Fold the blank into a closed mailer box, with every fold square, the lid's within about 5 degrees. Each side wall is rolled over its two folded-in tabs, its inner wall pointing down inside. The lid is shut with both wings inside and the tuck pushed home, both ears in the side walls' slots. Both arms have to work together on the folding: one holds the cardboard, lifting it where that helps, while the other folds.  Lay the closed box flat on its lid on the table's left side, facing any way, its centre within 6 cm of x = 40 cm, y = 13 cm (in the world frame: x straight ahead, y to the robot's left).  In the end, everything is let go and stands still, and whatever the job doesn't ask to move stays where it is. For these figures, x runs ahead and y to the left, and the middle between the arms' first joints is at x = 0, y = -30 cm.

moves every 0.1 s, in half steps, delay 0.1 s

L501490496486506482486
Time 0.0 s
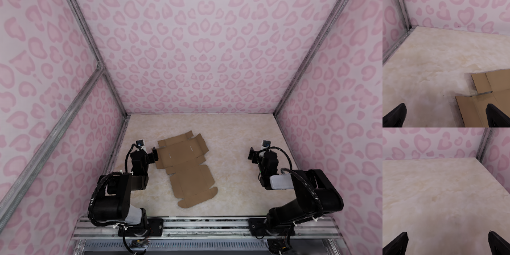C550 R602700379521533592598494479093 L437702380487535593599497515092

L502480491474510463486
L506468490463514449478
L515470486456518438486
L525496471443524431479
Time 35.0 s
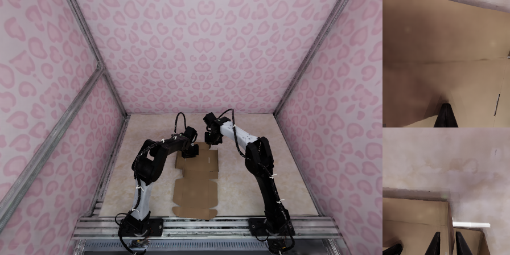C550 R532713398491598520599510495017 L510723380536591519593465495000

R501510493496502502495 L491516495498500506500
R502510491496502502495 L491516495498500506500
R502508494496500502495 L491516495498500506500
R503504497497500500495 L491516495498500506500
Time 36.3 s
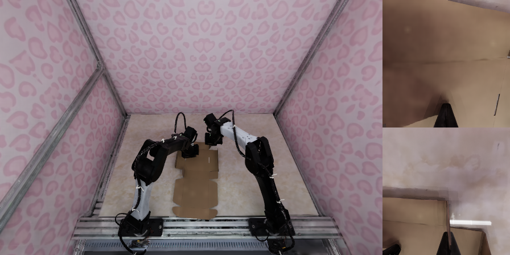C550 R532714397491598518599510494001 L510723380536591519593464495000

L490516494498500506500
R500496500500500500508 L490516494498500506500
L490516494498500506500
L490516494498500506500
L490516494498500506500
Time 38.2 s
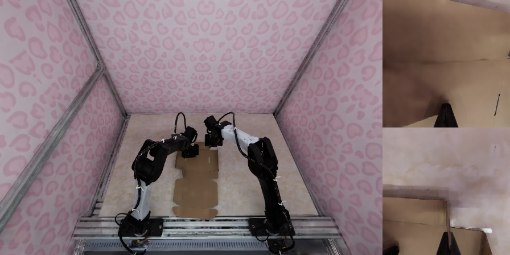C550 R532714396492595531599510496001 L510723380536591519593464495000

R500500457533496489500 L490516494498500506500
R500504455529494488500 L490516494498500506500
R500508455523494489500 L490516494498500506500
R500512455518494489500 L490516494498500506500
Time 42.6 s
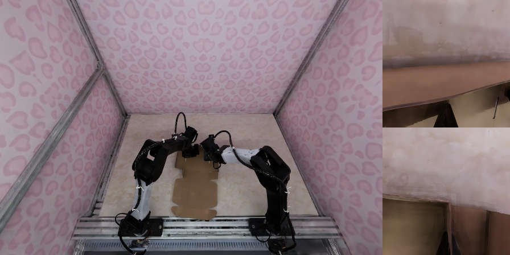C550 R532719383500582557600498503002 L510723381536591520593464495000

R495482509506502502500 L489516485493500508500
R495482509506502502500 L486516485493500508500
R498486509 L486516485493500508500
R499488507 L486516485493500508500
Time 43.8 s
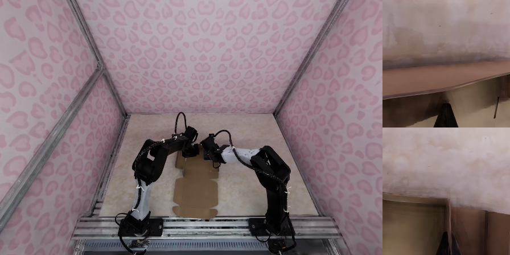C550 R532717384500581559600499501002 L510723381536591521593464494000

R498496496502498501508 L487516481492500506500
R501504490499498502513 L487516481492500506500
R506526478490498496507 L487516481492500506500
R512498471485498492506 L487516481492500506500
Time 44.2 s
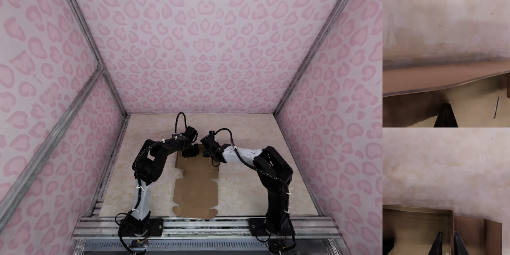C550 R530711388497576565600503500019 L510723381536591521593464494000

R515460468484498491500 L487516481492500506500
R531446447491472492495 L487516481492500506500
R548454427498446493495 L487516481492500506500
R559494403499422492491 L487516481492500506500
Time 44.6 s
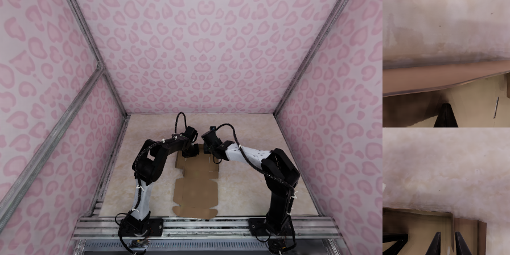C550 R532696385491572569600505508015 L510723381536591521593464494000

R553526400499410492493 L487516481492500506500
R529548403501402496494 L487516481492500506500
R508554397503394503495 L487516481492500506500
R496554393506390508495 L487516481492500506500
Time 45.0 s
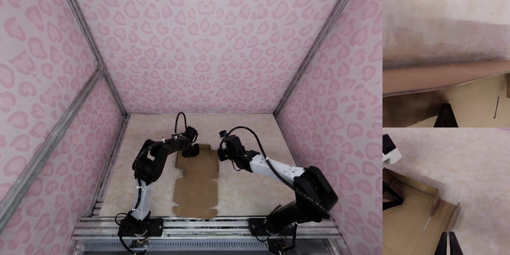C550 R543694375472568568593501537002 L510723381536591521593464494000

R493552387506388511500 L486516482492500506500
R490548382508388515500 L486516482492500506500
R488544375508386518500 L487516481492500506500
R481576358501392520505 L487516481492500506500
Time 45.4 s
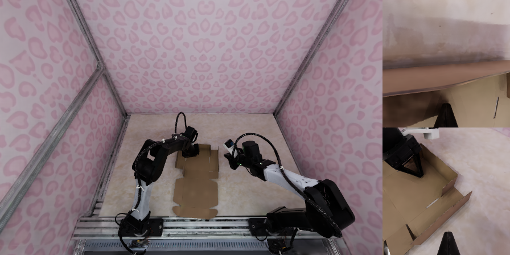C550 R549697364441560554565496576000 L510723381536591521593464494000

R476606340496396520500 L487516481492500506500
R471598360488422516500 L487516481492500506500
R473570391484446515500 L487516481492500506500
R477530429487466515500 L487516481492500506500
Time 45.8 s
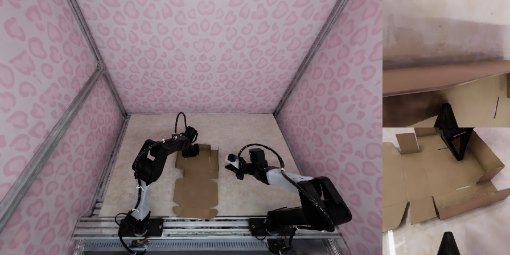C550 R548707352424556533536494593000 L510723381536591521593464494000

R484524443484476512500 L487516481492500506500
R488532441478482510500 L487516481492500506500
R489534443474484509500 L487516481492500506500
R492534445475488507500 L487516481492500506500
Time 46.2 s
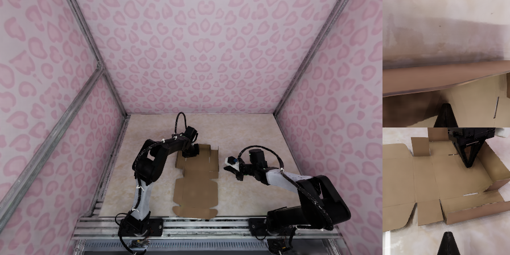C550 R547707350421554529530493595000 L510723381536591521593464494000

R494524458479490506500 L486516482492500506500
R495510472488494505500 L487516481492500506500
R496502486493496505500 L487516481492500506500
R498500493 L487516481492500506500
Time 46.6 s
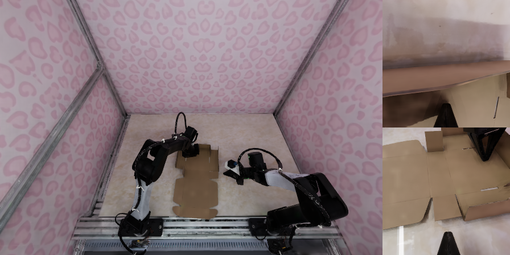C550 R546709345418554521526502597000 L510723381536591521593464494000

L487516481492500506500
L487516481492500506500
L487516481492500506500
L486516482492500506500
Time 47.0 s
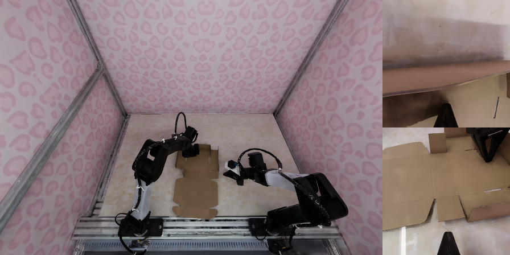C550 R546709344418553520525503597000 L510723381536591521593464494000

R498530509500494497500 L487516481492500506500
R494560513501488498500 L487516481492500506500
R491578522503484500500 L487516481492500506500
R488544529511486502500 L487516481492500506500
R483504538520492504500 L487516481492500506500
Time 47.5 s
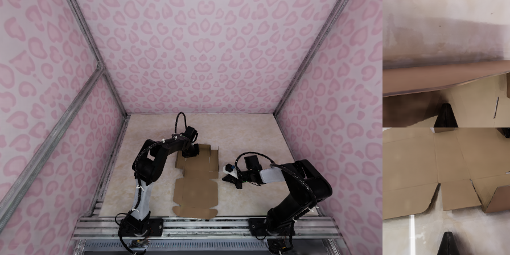C550 R545721344416553510519510598000 L510723381536591521593464494000

R479502530517498496500 L487516481492500506500
R472502523512500495500 L487516481492500506500
R463502521510502495500 L487516481492500506500
R463502524505506494500 L487516481492500506500
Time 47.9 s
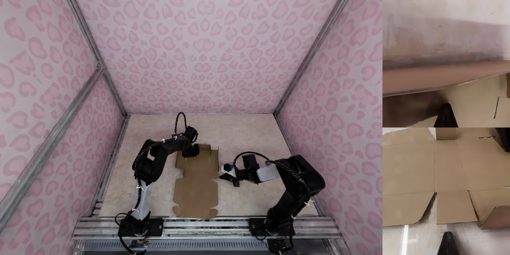C550 R541721345415552511515504599000 L510723381536591521593464494000

R469486526504508495500 L487516481492500506500
R475468529504508495500 L486516482492500506500
R474456530504508495500 L486516482492500506500
R467444532505508497500 L487516481492500506500
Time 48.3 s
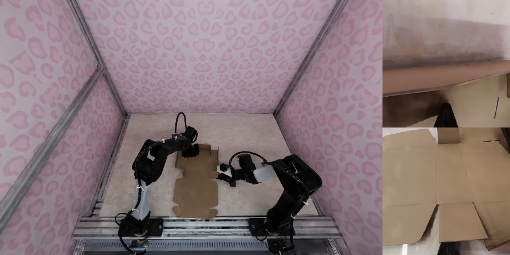C550 R537720345416553510515505599000 L510723381536591521593464494000

R466452529507508498500 L487516481492500506500
R475468523504508498500 L487516481492500506500
R482478521503508497500 L487516481492500506500
R482476524504508498500 L487516481492500506500
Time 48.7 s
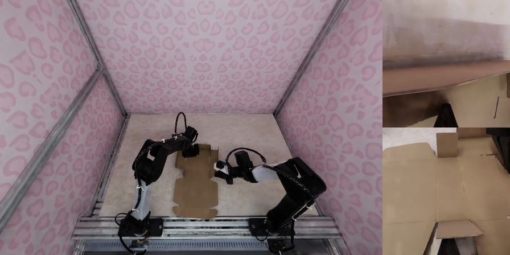C550 R533715346416554510516506599000 L510723381536591521593464494000

R478472526507506498500 L487516481492500506500
R476472527508506499500 L487516481492500506500
R482474527508506499500 L487516481492500506500
R488476526508506499500 L487516481492500506500
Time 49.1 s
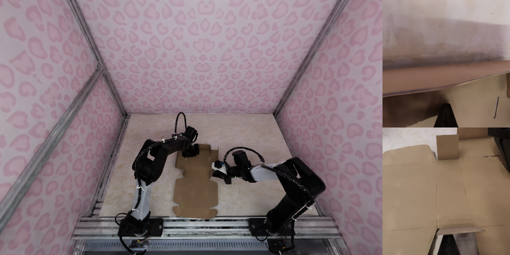C550 R530715346417554510516506599000 L510723381536591521593464494000

R493478526508506499500 L486516482492500506500
R493478523508506499500 L487516481492500506500
R493478523510506501500 L487516481492500506500
R493478523510506501500 L487516481492500506500
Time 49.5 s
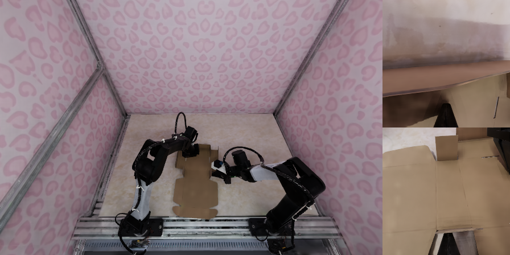C550 R530714346417555510517506598000 L510723381536591521593464494000

R494480522510504501500 L487516481492500506500
R494482519507502501500 L487516481492500506500
R496490510 L487516481492500506500
R497496503 L487516481492500506500
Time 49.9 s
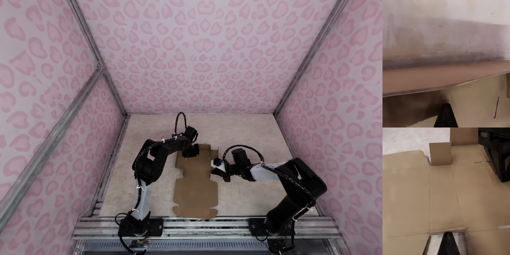C550 R529712349417554514518503598000 L510723381536591521593464494000

R500502497 L487516481492500506500
R501502496 L487516481492500506500
L486516482492500506500
L486516482492500506500
L487516481492500506500
L487516481492500506500
L487516481492500506500
L487516481492500506500
R503502497 L487516481492500506500
R510516482500490500500 L487516481492500506500
R518530468500480500500 L487516481492500506500
R511528445499480502500 L487516481492500506500
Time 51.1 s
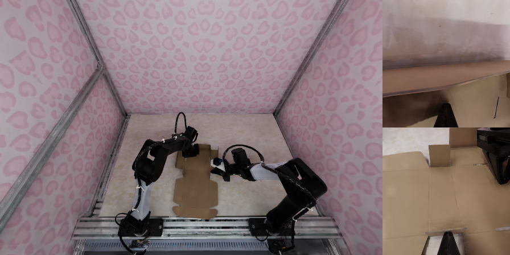C550 R529712349417554513517501599000 L510723381536591521593464494000

R503522430497486500500 L487516481492500506500
R470516447494490500500 L487516481492500506500
R440498477500494503500 L487516481492500506500
R444492506 L487516481492500506500
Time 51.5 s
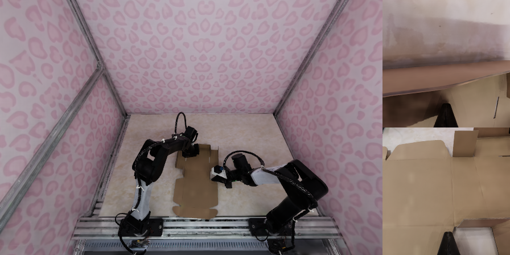C550 R527715338416555504507504600000 L510723381536591521593464494000

R468492533503504503500 L486516482492500506500
R490492550502508501500 L487516481492500506500
R498486554 L487516481492500506500
R503482548 L487516481492500506500
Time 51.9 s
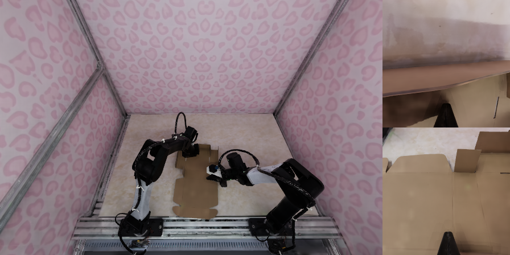C550 R523712343415552507508501600000 L510723381536591521593464494000

R505484539495502496500 L487516481492500506500
R504482544 L486516480491500508500
R504488535 L487516478492500506500
R503496524 L487514481492500506500
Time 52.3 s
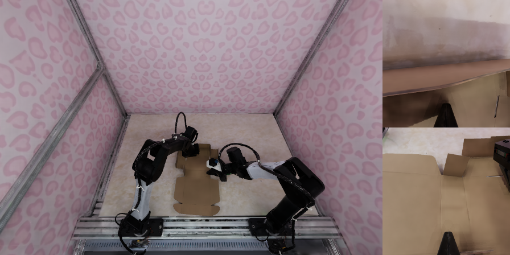C550 R523708348416553507510503599000 L511723382536591522593464494000

R502506513 L487514481492500506500
R502506510 L487514481492500506500
R499506510 L487514481492500506500
R501506508 L487514481492500506500
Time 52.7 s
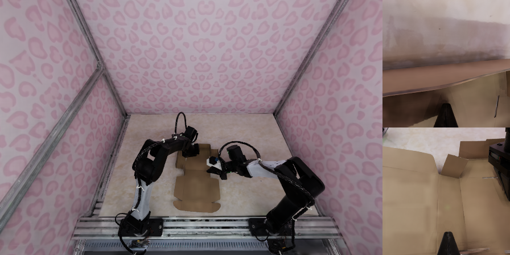C550 R523708348416553506509503600000 L511723382536591522593464494000

R502504510 L487514481492500506500
R502504510 L487514481492500506500
R502504510 L487514481492500506500
R503504508 L487514481492500506500
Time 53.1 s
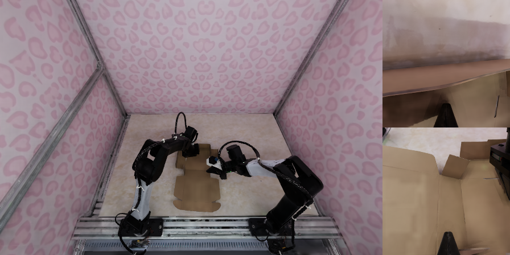C550 R523708349415553505508504600000 L511723382536591522593464494000

R503504505 L487514481492500506500
R503502505 L487514481492500506500
R502502504 L486514482492500506500
R502500504 L486514482492500506500
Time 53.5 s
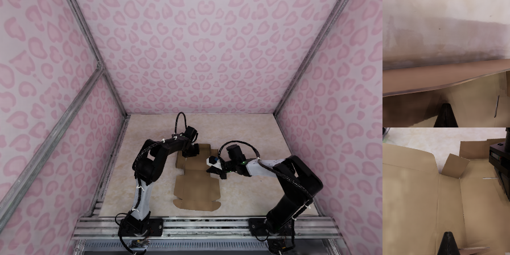C550 R523708349415553505508504600000 L511723382536591522593464494000

L487514481492500506500
L487514481492500506500
L487514481492500506500
L487514481492500506500
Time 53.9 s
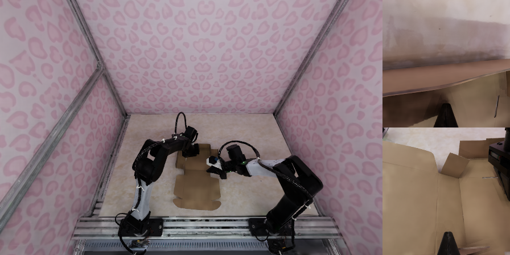C550 R523709349416553506509503600000 L511723382536591522593464494000

L487514481492500506500
L487514481492500506500
L487514481492500506500
L487514481492500506500
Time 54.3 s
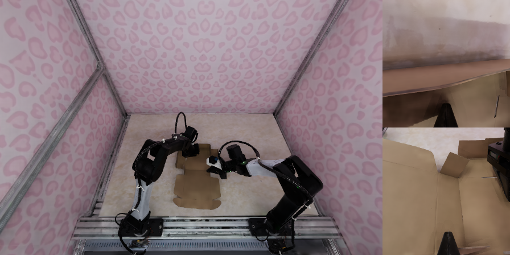C550 R523709349416554506509503600000 L511723382536591522593464494000

L487514481492500506500
R506496511 L487514481492500506500
R510494519500502500500 L487514481492500506500
R513492525 L487514481492500506500
R508496512 L487514481492500506500
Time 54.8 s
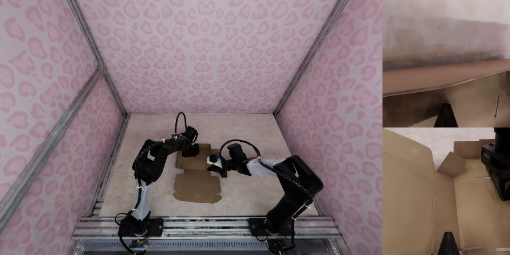C550 R525708352416554509511501599000 L511723382536591522593464494000

R503500503 L487514481492500506500
R498502499493496502500 L486514482492500506500
R499502502493496502500 L486514482492500506500
R499500502493496502500 L487514481492500506500
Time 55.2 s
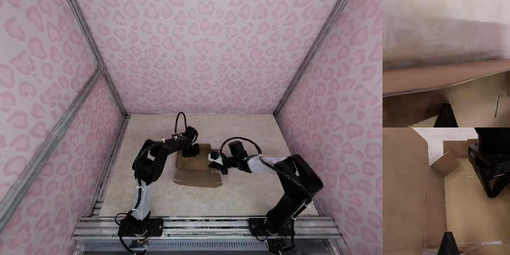C550 R526707357417554512514499599000 L511723382536591522593464494000

R497500500493494502500 L487514481492500506500
R495500496493492502500 L487514481492500506500
R494502489492492503500 L487514481492500506500
R495504482490492502500 L487514481492500506500
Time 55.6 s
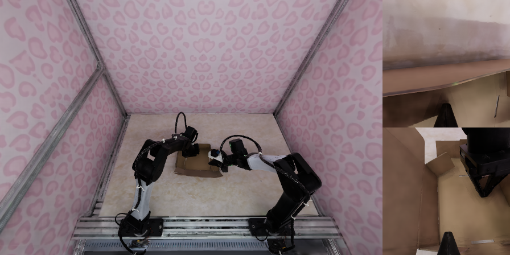C550 R527707360417555513514498599000 L511723382536591522593464494000

R493504478489492504500 L487514481492500506500
R493502478489492504500 L487514481492500506500
R493504478489492504500 L487514481492500506500
R493504478490494505500 L487514481492500506500
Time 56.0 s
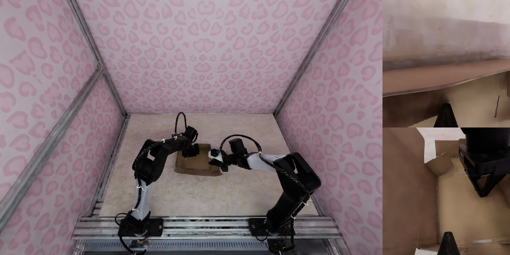C550 R527707360417555512514499599000 L511723382536591522593464494000

R493502481492494503500 L487514481492500506500
R495500485495496503500 L487514481492500506500
R496498489 L486514482492500506500
R498498493 L486514482492500506500
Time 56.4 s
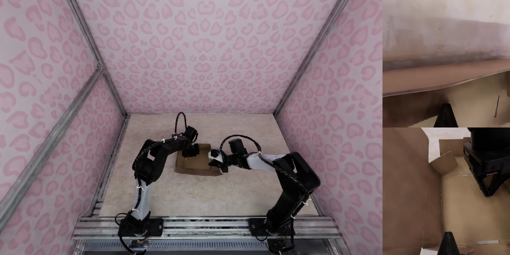C550 R527707358417554509512502599000 L511723382536591522593464494000

R498498496 L487514481492500506500
R500500497 L487514481492500506500
L487514481492500506500
L487514481492500506500
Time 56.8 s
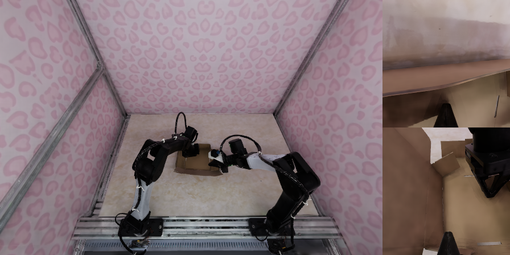C550 R526707358416554508511503599000 L511723382536591522593464494000

R501502508500494500500 L487514481492500506500
R500504518500488500500 L487514481492500506500
R498502520500488500500 L487514481492500506500
R496500523503486500500 L487514481492500506500
R500502521504486498500 L487514481492500506500
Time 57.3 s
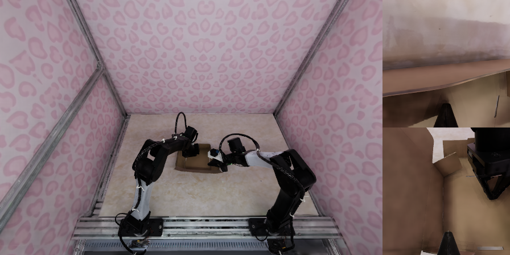C550 R526708359415553503506505600000 L511723382536591522593464494000

R500506524504486498500 L487514481492500506500
R503506521504490498500 L487514481492500506500
R505508518504492498500 L487514481492500506500
R504508517504490498500 L487514481492500506500
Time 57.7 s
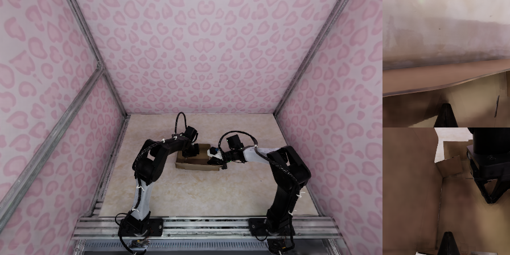C550 R525708361415553498500504600000 L511723382536591522593464494000

R503510521504490498500 L487514481492500506500
R504508517503494497500 L486514482492500506500
R504506511 L486514482492500506500
R503502505 L487514481492500506500
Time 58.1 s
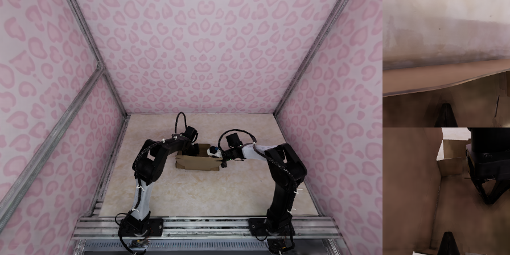C550 R525709363415553496497504600000 L511723382536591522593464494000

R503502505 L487514481492500506500
R502502507 L487514481492500506500
R502502507 L487514481492500506500
R502502507 L487514481492500506500
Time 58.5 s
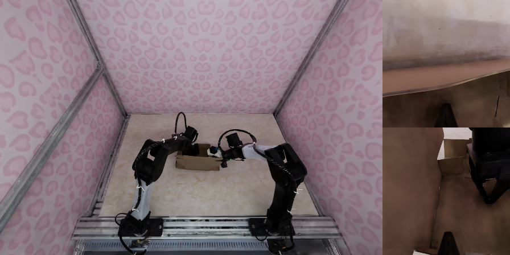C550 R525709363415553495496504600000 L511723382536591522593464494000

R503502505 L487514481492500506500
R502502504 L487514481492500506500
R502502504 L487514481492500506500
L487514481492500506500
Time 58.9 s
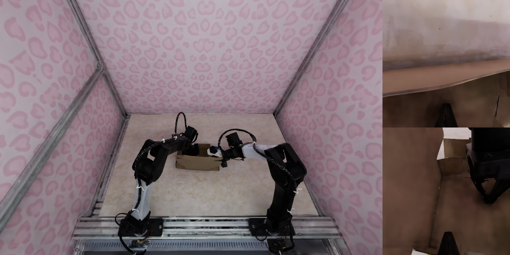C550 R525709364415553495496504600000 L511723382536591522593464494000

L487514481492500506500
L487514481492500506500
L487514481492500506500
R503476518497508497500 L479468479492500506500
R505450534492514493500 L470424474492500506500
R501450544480536490500 L446394477492500509500
R498460541467552487500 L428364485495502509500
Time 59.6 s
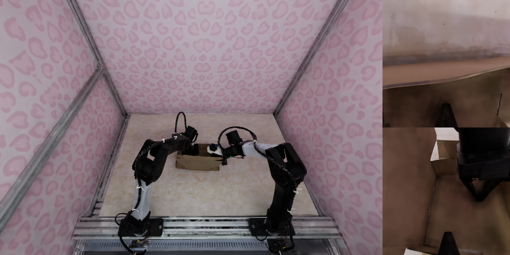C550 R526707368416555498500504600000 L508723380533593518595468496000

R498476533456566483500 L409346513506502505500
R494474540456572483500 L399340536514506502500
R487470536459576483500 L404370525516508503515
R487466533462578483500 L413404508514510505515
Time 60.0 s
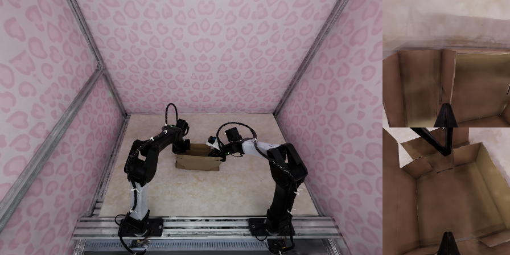C550 R526707375426566510535525590000 L490710382524596515597476501005

R490468523462580483500 L430432489512512505530
R494470516462582483500 L438444486512512505521
R498472511459582483500 L464444490513510501511
R499474510459582483500 L482440500517508496500
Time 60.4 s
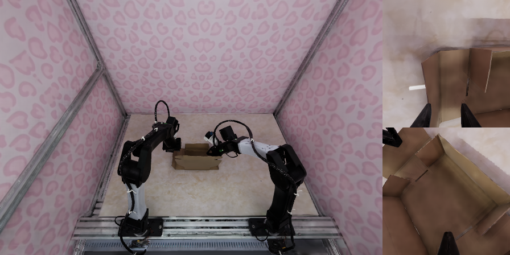C550 R525708377440578520567535565000 L478710380517598512599483498035

R501474508461582481500 L502436507518506492500
R502484504459584480500 L509432508519506490500
R503500497455584479500 L511432512519504490500
R505514491450584478500 L511432512519504490500
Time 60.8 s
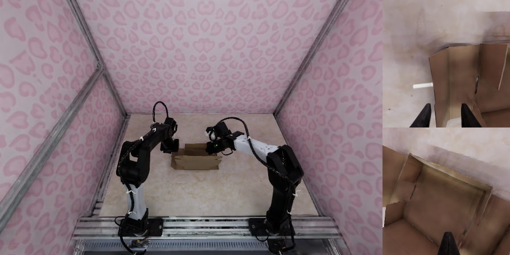C550 R523703380456586526588536529000 L477710379516598512599484497035

R503546487459568480500 L509438511516502490500
R499570486469554484500 L508452509512502492500
R496590483481534488500 L508472507508502494500
R488596489490520494500 L506486505
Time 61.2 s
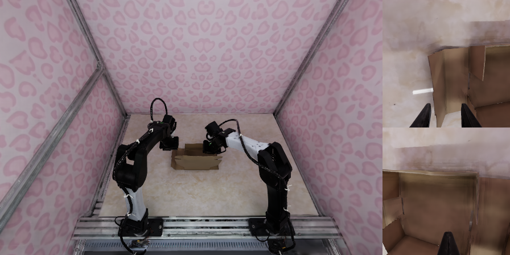C550 R523710380469593520595532500000 L478703380518597518598482495035

R490580496498512499500 L505494504
R493566499502506501500 L503494503
R493538502506504502500 L502494504
R492518503506502502500 L502494504
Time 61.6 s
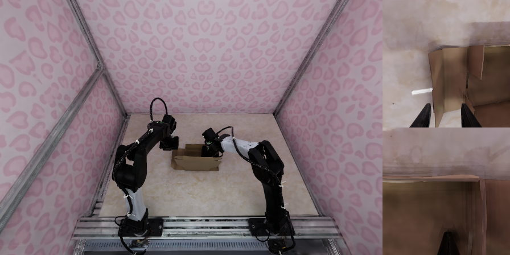C550 R523722379472594518595530493000 L478703380520596518598481494035

R497520497 L500496503
R500520494
R499520492
R501520490
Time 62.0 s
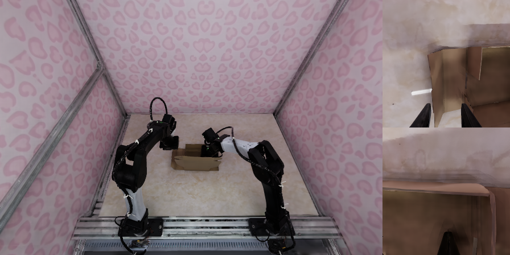C550 R522722380471593520595531494000 L478702380520596518598481494035

R504520490
R502518489
R504518490
R502518489
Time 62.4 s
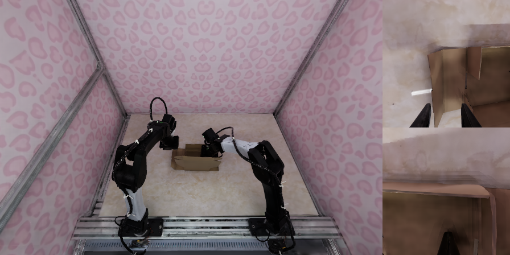C550 R522722380470593520595532493000 L478702380520596518598481494035

R503518487
R505518488
R505518488
R505518488 L494520498498500487500
R505518488 L488540495497500473500
R505518488 L484558488495500461500
R503518487 L489562488496502456500
